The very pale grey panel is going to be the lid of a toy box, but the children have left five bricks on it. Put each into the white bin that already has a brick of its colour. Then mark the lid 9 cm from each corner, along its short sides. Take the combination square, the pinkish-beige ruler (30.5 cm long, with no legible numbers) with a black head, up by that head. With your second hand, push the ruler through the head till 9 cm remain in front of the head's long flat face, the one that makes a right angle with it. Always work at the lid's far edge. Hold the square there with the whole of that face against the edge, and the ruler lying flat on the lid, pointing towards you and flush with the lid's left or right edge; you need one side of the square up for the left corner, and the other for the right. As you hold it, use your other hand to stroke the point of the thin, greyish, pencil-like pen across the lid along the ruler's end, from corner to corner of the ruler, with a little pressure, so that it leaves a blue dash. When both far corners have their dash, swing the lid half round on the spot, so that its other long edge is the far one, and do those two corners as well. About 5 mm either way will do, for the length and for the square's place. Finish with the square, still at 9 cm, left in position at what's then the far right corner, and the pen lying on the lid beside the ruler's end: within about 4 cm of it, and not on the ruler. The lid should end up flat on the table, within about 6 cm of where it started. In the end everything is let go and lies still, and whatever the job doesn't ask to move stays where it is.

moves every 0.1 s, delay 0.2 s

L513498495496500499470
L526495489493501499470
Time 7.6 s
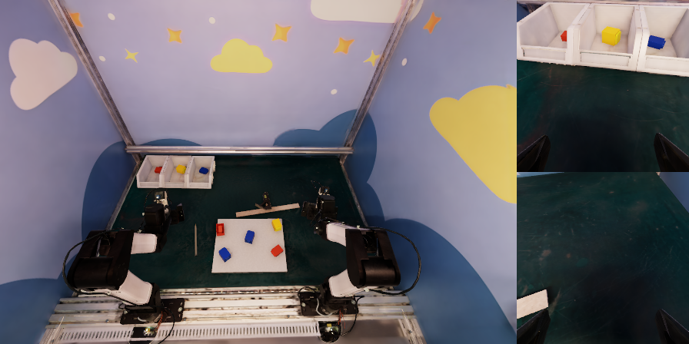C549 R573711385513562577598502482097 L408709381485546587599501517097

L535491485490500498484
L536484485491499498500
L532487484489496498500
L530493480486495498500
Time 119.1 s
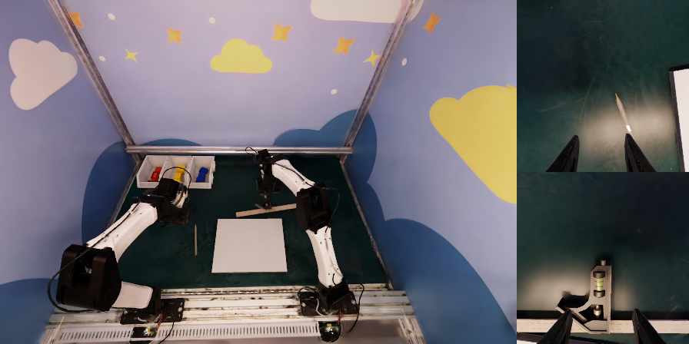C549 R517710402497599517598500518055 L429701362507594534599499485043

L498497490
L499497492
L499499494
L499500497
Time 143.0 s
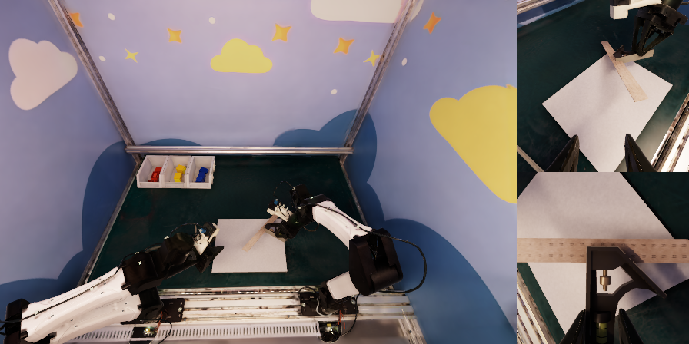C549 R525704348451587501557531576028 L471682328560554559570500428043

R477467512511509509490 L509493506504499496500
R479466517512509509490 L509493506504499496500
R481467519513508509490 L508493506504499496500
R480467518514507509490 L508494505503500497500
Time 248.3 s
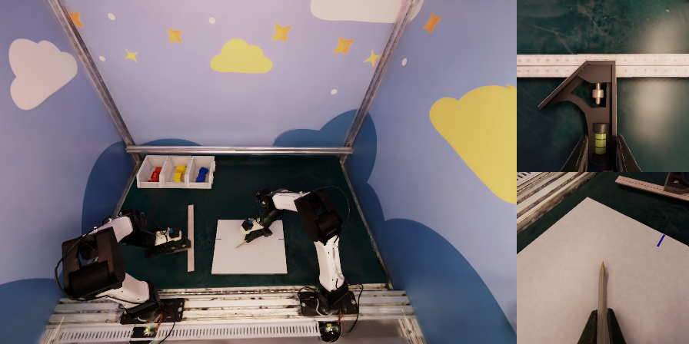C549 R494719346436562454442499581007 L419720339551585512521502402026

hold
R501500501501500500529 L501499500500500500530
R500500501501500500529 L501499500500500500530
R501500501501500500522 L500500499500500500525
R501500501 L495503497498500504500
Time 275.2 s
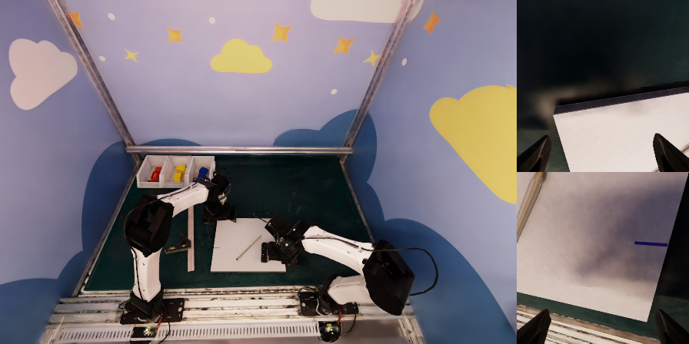C549 R522712324475597501597525500096 L469716368523597499597477499095

R504491504 L498474493
R503499504 L498485492
R501500506 L498489493
R499499507 L499488496
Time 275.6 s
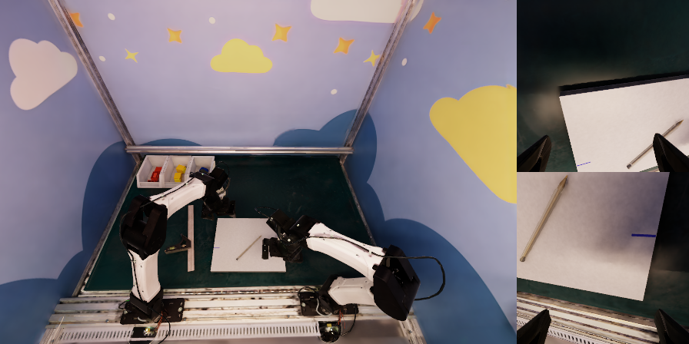C549 R523707324476597500597524499096 L469710368524597499597476498095

R498499508 L500488497
R498499507 L500489497
R498500506 L501491499
R498501504 L501495500
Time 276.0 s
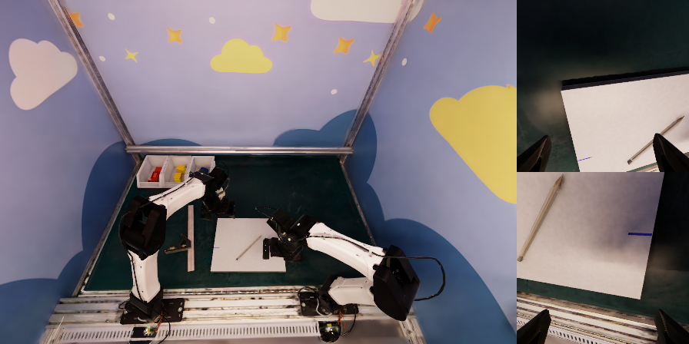C549 R523707324476597500597524499096 L469709367524597498597476498095

R498501503
R498500502
R499500502
hold
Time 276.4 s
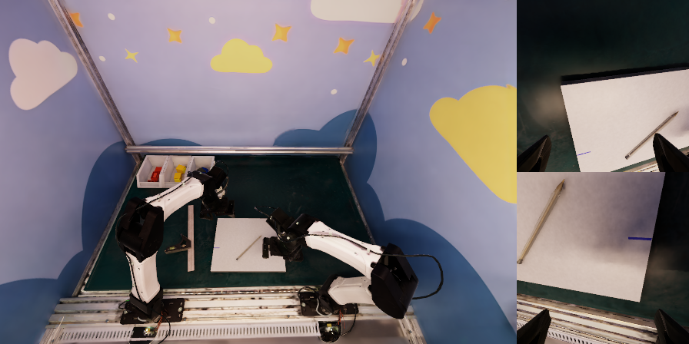C549 R523707325477597500597523499096 L469706366525597499597475498095

hold
hold
hold
hold
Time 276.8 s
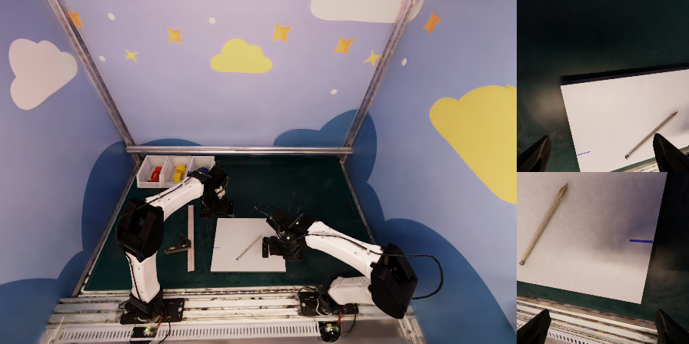C549 R523707326476597501597524500096 L469706366525597499597475498095

L490502494503507500460
L481501490506513499460
L472501484509519499476
L470498484511522498500
L472498486513524497500
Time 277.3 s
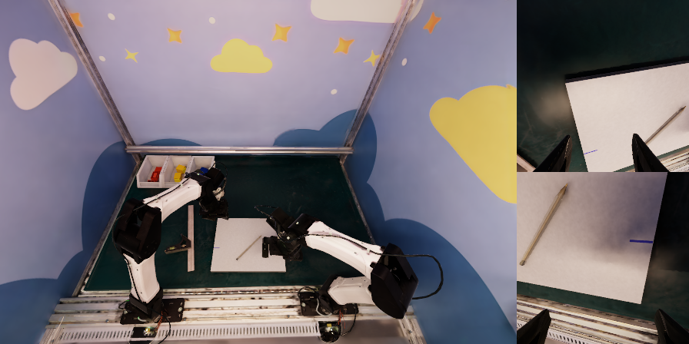C549 R523707326476597501597524499096 L465707364525597499597475491055

L474500487513526497500
L474502487513527497500
L474502487513527497500
L474501486513527496500
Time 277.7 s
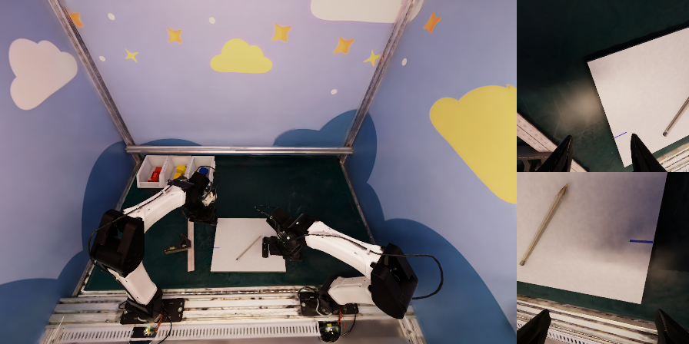C549 R523707326476597501597524499096 L454706358527596504591475466054

L474501485513528496500
L475501485513528496500
L476502484513529497500
L476502483512529497500
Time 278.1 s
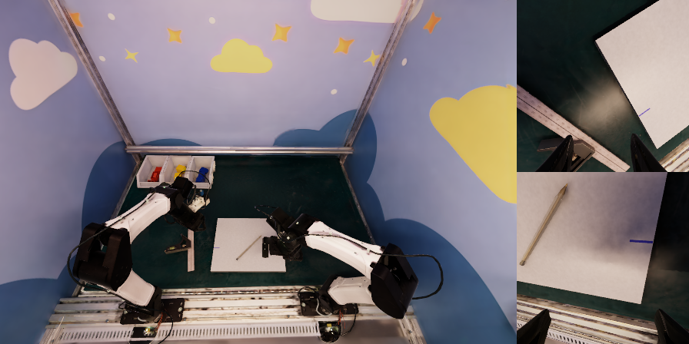C549 R523707326476597501597524499096 L444705354531595508580478444054

L476503482512529497500
L476503481511529496500
L477504478511529496500
L478504477510530496500
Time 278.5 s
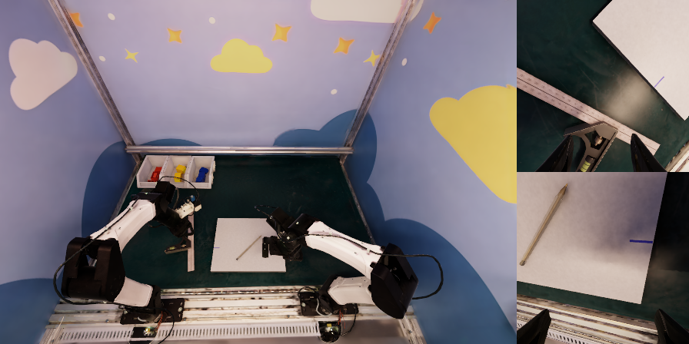C549 R523707326476597501597524499096 L434704350535593512564485425054

L479503476510530496500
L489503481507523496500
L491504480506522496500
L493504481506521496500
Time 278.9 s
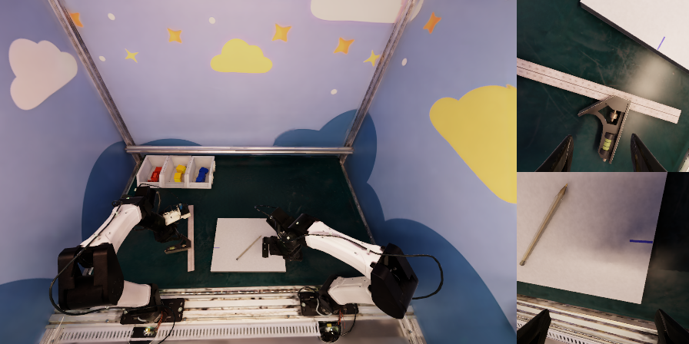C549 R523707326476597501597524499096 L424704347539591513545494411054

L490504481505519496500
L496504484503514496500
L502508486501512496500
L506512487500509495500
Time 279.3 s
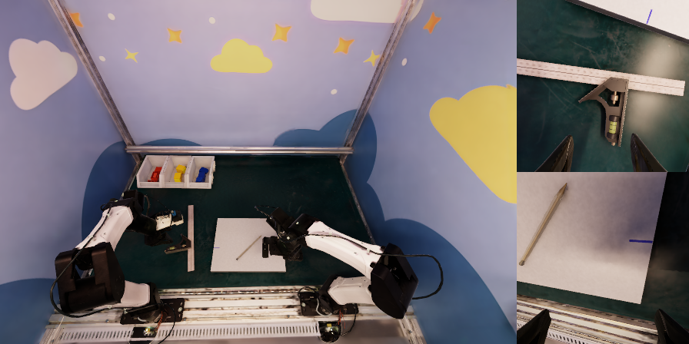C549 R523707326477597501597523499096 L419704344541590513531500405054

L506514488499507495500
L505515490499505495500
L505515493499504496500
L504516493499504496500
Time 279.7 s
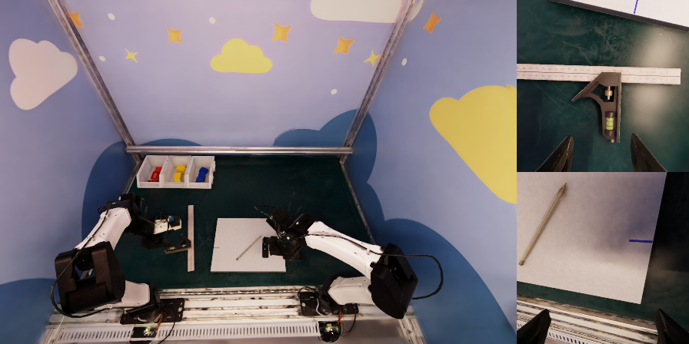C549 R523707326477597501597523499096 L419706342543590512523502403053

L504515493499503496500
L505512494498502496500
L505510495498501496500
L506508495498501496500
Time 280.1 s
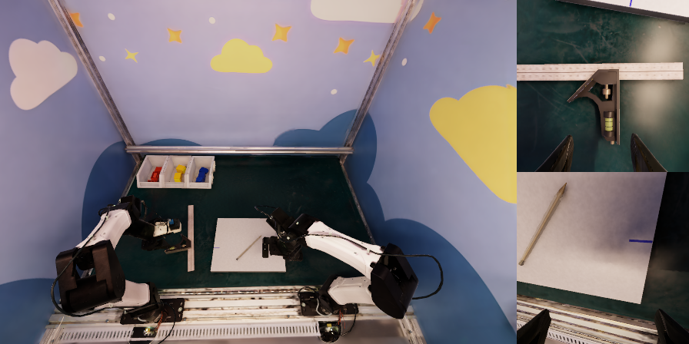C549 R523707326477597501597523499096 L419708341543590512520503402053

L506508495497500495500
L506508494497500495500
L506508494497500495500
L506506495497500496500
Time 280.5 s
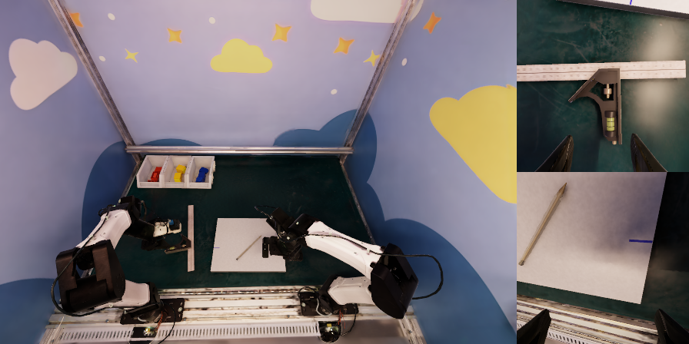C549 R523707326477597501597523499096 L419708341543589512519504402053

L504503497
L502501499
hold
hold
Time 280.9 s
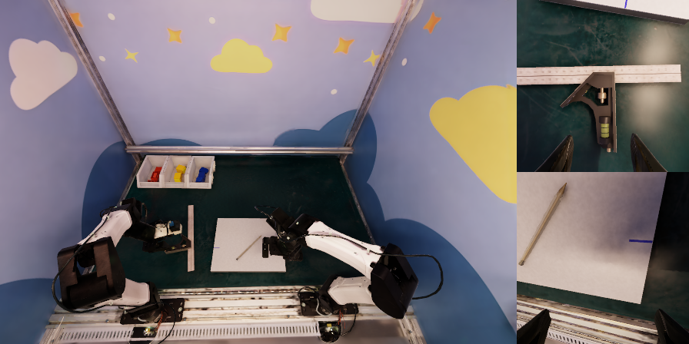C549 R523707326477597501597523499096 L420710340546588510519501402053

hold
hold
L502508499500500501500
L504515498499499502500
L504516499
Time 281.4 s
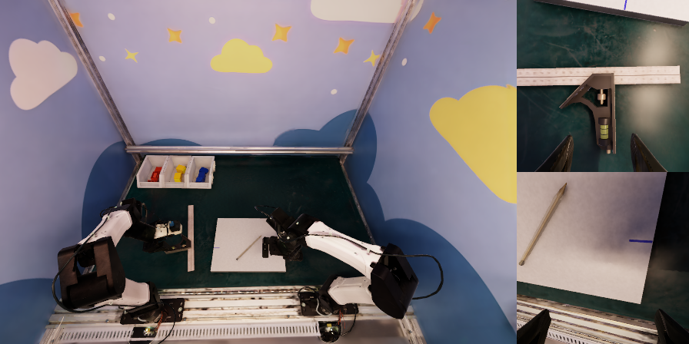C549 R523707326477597501597523499096 L420710340547588510519501402053

L503514502
L501512505
L501511504
L500508503
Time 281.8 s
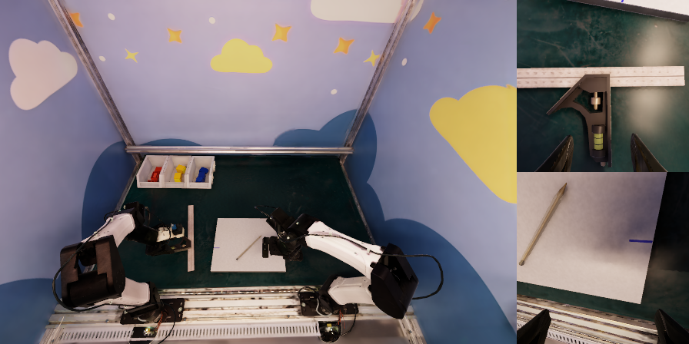C549 R523707326477597501597523499096 L422715339547588509520500402053

L500507503
L500507503
L501509502
L501509502
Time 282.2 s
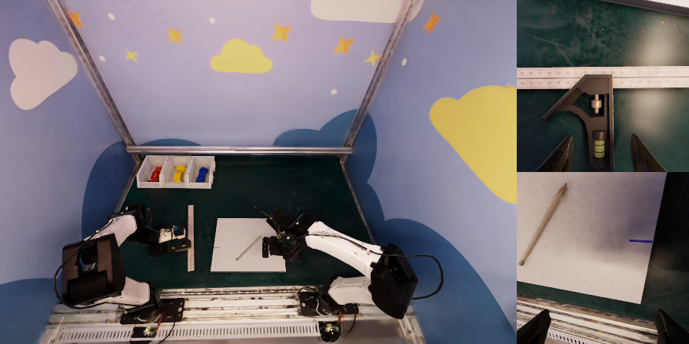C549 R523707326477597501597523499096 L422717339547588510520500402053

L500506503
L499503503
L499502503
hold
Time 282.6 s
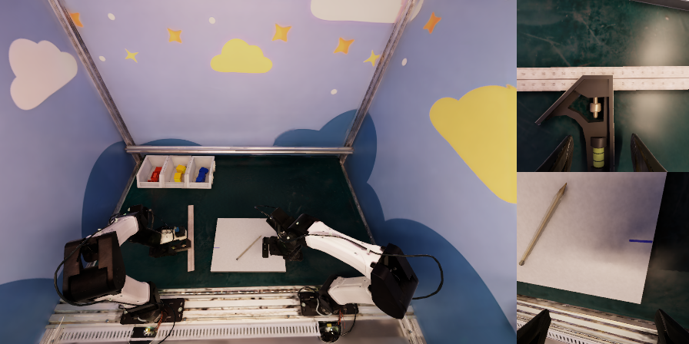C549 R523707326477597501597523499096 L423720339546588510520500402053

hold
hold
hold
hold
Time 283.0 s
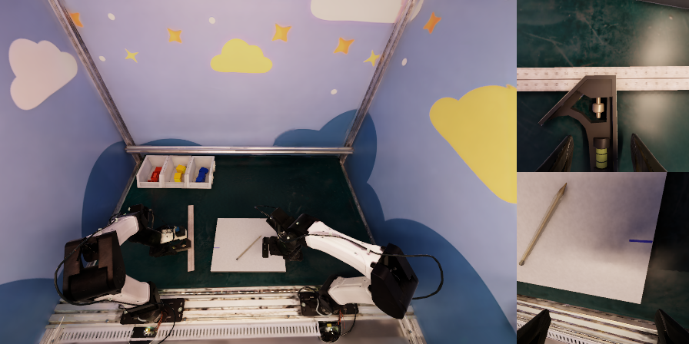C549 R523707326477597501597523499096 L423720340546588510520501402053

hold
hold
L499500499500500501460
L499500499500500501460
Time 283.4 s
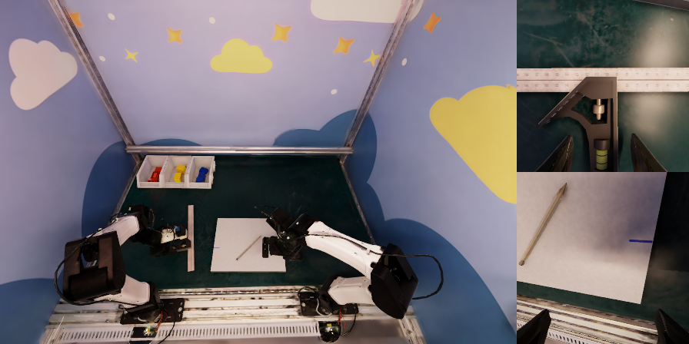C549 R523707326477597501597523499096 L423720340546588510521500402053

L499500500500500501464
L500500500500500501472
L500500499500500500472
L500500499500500500472
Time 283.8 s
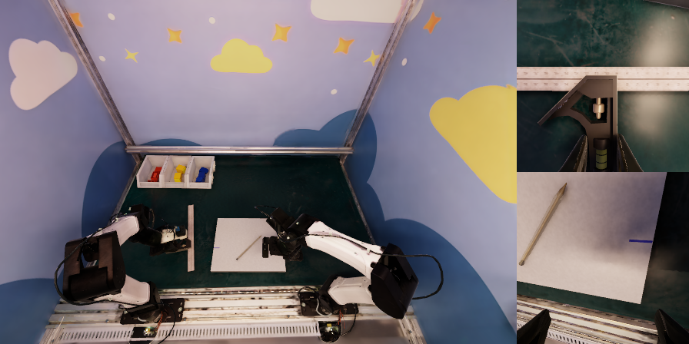C549 R523707326477597501597523499096 L423720340546588510521500402028

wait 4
R495494508505498504460 L502487501
R490489517510495508460 L505473502
R486484524515493513474 L516466502501501497490
R482481528518492515495 L528460504503500493490
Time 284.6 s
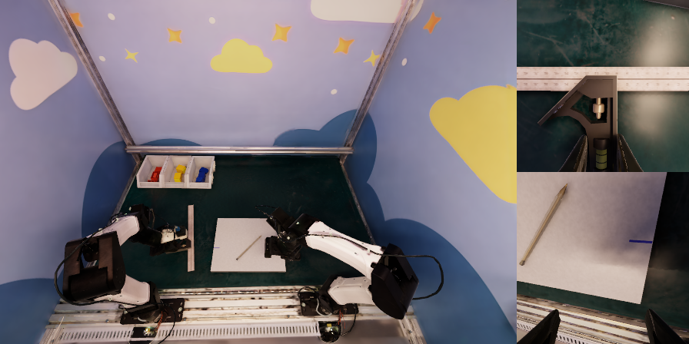C549 R523707326475597502597525500068 L423720339545589509521500402028

R481479528519491516500 L540462507506500487490
R479477528519490516500 L547466508506499483490
R479475527520489517500 L551467508506499479490
R478473525520489517500 L554467507506498476490
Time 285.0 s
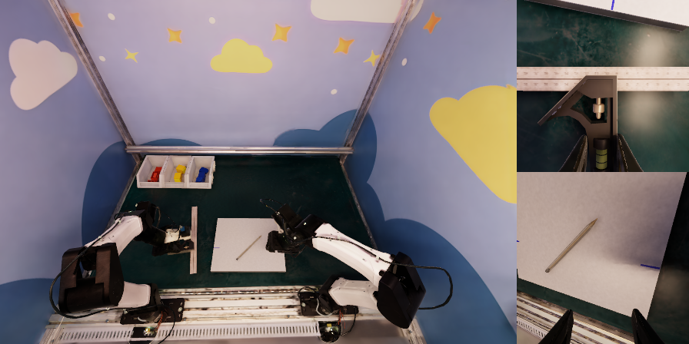C549 R520702334462591516592537511053 L430714337543590505518497402028

R479471523521489518500 L555464507507498473490
R478468522521489519500 L556461508508499472490
R480466520522489519500 L556456510509499470490
R480464519522489519500 L556452510510500469490
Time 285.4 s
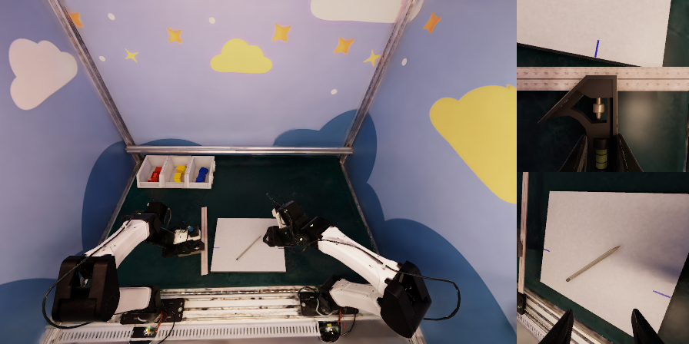C549 R516696339448581526585546524053 L442711334553585504519493402028

R480462516523489519500 L555448510510500468490
R481459515523489519500 L554444509510501467490
R482457512523489519500 L552439509510502466490
R483455511524489520500 L551435508511503465490
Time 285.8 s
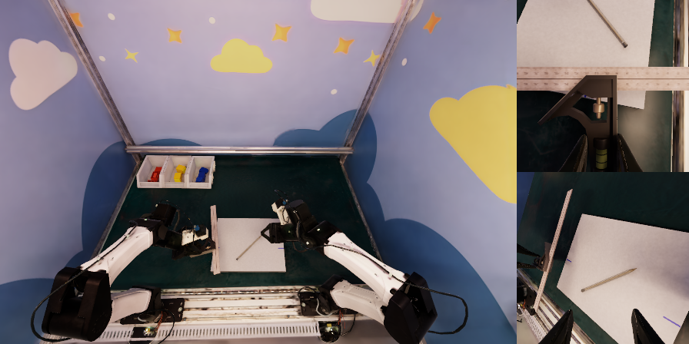C549 R514691342436570533577553537053 L452706332563577507520492402028

R484454508524488520500 L549431508512504465490
R486462506519490515500 L539439509512505470490
R487460505519491515500 L538435508513506469490
R488457503521490516500 L538431507514506468490
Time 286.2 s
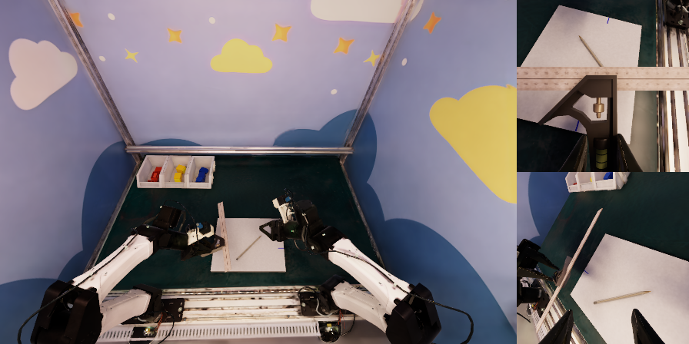C549 R511682345423551538564556553053 L463698331577564510522489403028

R491454501523490518500 L540424504515507466490
R492460501519492515500 L535428504516508470490
R492457498520491515500 L533422504518509469490
R492465499516493512500 L525432505518509474490
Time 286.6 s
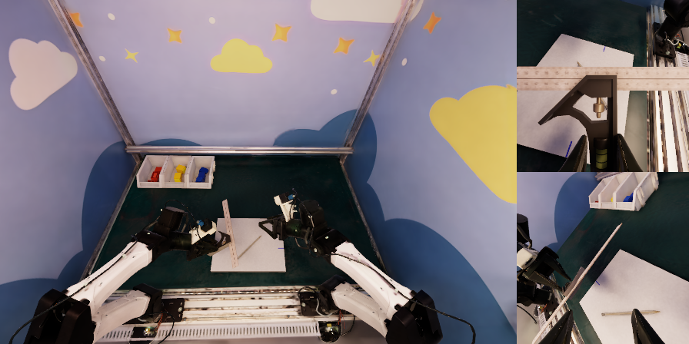C549 R510676345416539539555556562053 L469693330584554512524484404028

R494462497518493513500 L527426502519509473490
R495457495520492515500 L529419499521510470490
R496462496517493513500 L525423499522510473490
R496468497514495510500 L519430501522510477490
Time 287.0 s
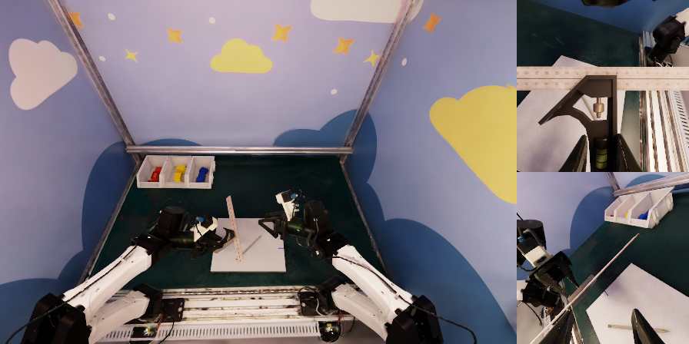C549 R509669344411526538546554571053 L474687331589543513524480405028

R496466495515494511500 L519424500523509475490
R498460491517493514500 L521416497524508472490
R498464492515494513500 L519420497525508474490
R498469494512495510500 L514426497525508478490
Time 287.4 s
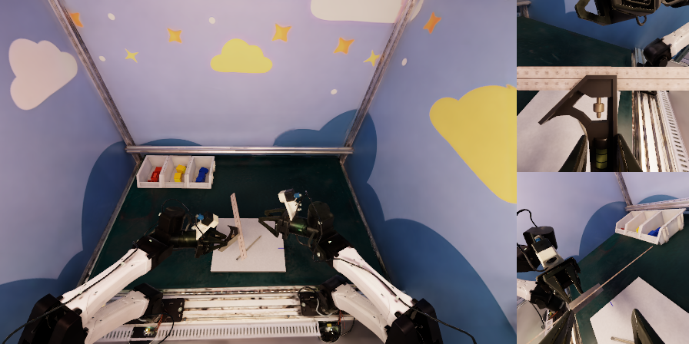C549 R508664343408515536538549578053 L478681330593533513521477405028

R499465492514495511500 L513420497526507476490
R499471494511496509500 L511426497526507478490
R501464490515495512500 L513417495527506474490
R501469492512496510500 L511423495527506477490
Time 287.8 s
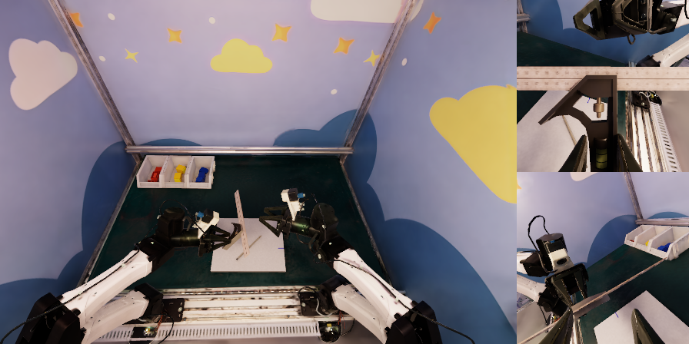C549 R508658342406505532531545584053 L481675330596524512519475405028

R502463488515494513500 L512416493527505474490
R501469490512495511500 L508423495527504477490
R502464486515494513500 L509415494527503474490
R502470489512496510500 L506424496526502477490
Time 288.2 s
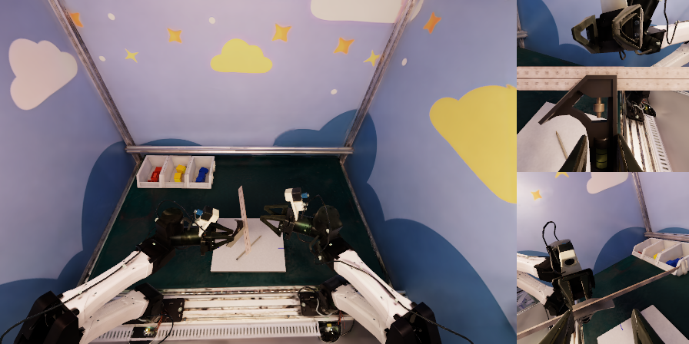C549 R508651339404493528523538589053 L485667329599513511514475404028

R504464486514495512500 L507417495526501474490
R503471490511496509500 L504423495526501477490
R502478492508497507500 L501427496526500479490
R503473488510496509500 L501418494527500475490
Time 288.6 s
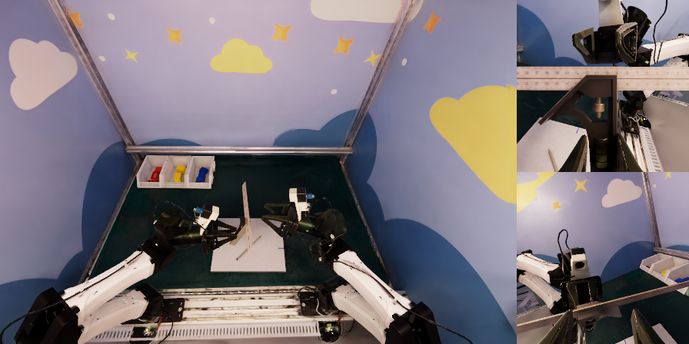C549 R509645337404484523517532593053 L487662328599506510511474404028

R503477490508497508500 L500421495527500477490
R503481492507498507500 L499424494527500478490
R501488496505499504500 L496428495527499480490
R503480492508497507500 L499416493527499475490
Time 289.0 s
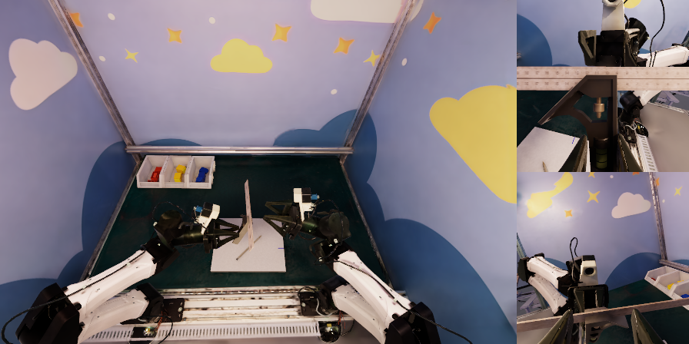C549 R510639334405476519512526596053 L489659328600501509509474404028

R502482492507497507500 L499417493527499476490
R502484494506498506500 L498419493528499477490
R502489496504499504500 L495422494528498478490
R501492497502499503500 L494424495528498479490
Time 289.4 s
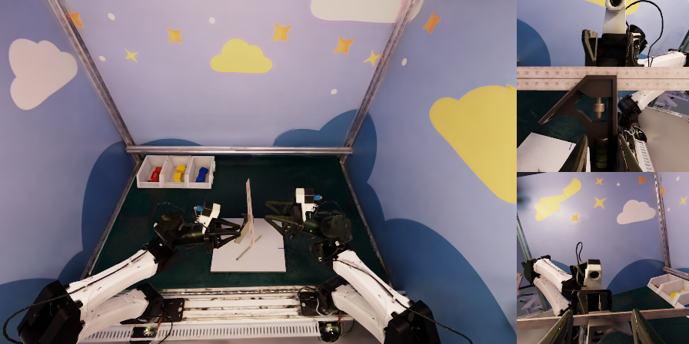C549 R510636332405472516510522597053 L490657327600498509508473404028

R501493498 L494425495528498479490
R501494499 L494426494528499480490
R502484493506498506500 L496415492527499475490
R502486493505498505500 L496424491525499477490
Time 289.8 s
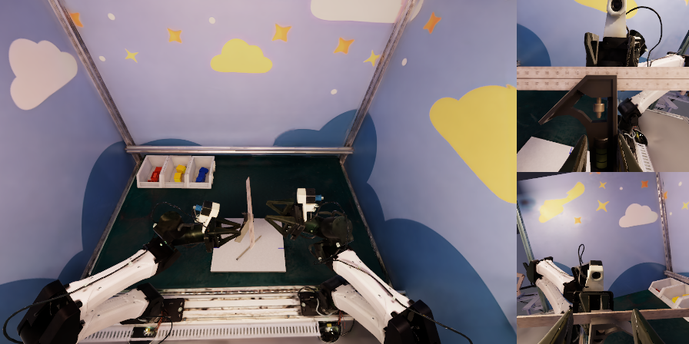C549 R510635332406470515509521597053 L491654328599494510508476403028

R504477488509497508500 L497426489521499476490
R505471483511495509500 L498431488517499476490
R506465478513494511500 L499430489514499474490
R499463477513494512500 L496432491513498475490
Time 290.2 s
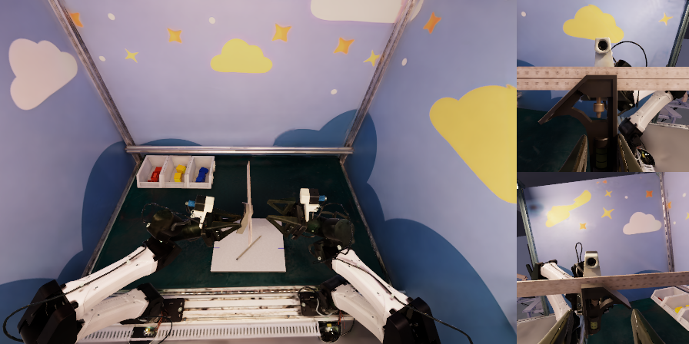C549 R511631330407464511506516599053 L492640327598481508505487401028

R493461476514494512500 L493436492512497475490
R488470484510497509500 L489444493511497478490
R489480496505501507500 L489452493511497481490
R490489504502504505500 L489459494510497484490
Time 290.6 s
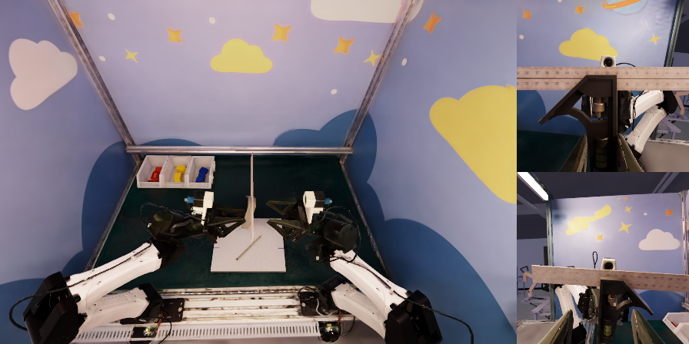C549 R510623322410456498496504600053 L495630325595469506502489401028

R490493507500505503500 L489463494510497485490
R490493508499505502500 L490465494509497485490
R490493508499505502500 L489465494509497485490
R490493508499504502500 L489465494509497485490
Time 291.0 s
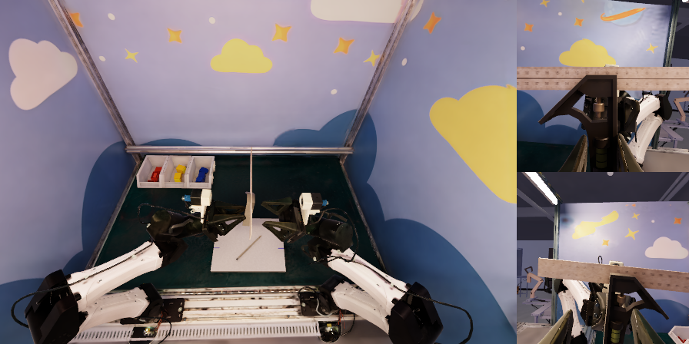C549 R507620320412453495494500600053 L495626325593465506502490401028

R491495509499504501500 L488465494509497486490
R494495509499504501500 L488466494510497486490
R497494507499504501500 L488468494510498487490
R498494506499504501500 L488469493509498487490
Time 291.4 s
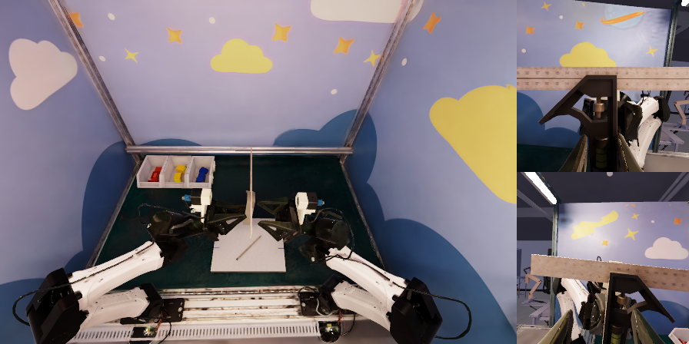C549 R504620321412452495495500600053 L495625325593463506503490401028

R498494505499503501500 L488470493509498488490
R499493504500503502500 L488471493509498488490
R500494503 L489472493509498488490
R500497502 L490476493508498490490
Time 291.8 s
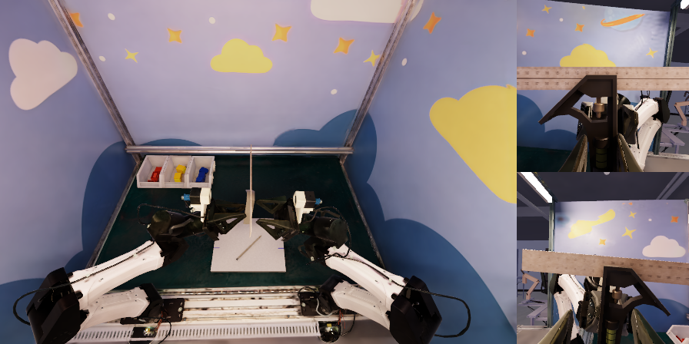C549 R503620322412452497497501600053 L495623325592461506503491400028

R499499502 L492482494507499492490
L494489495505499495490
L496494497503500497490
L499498499
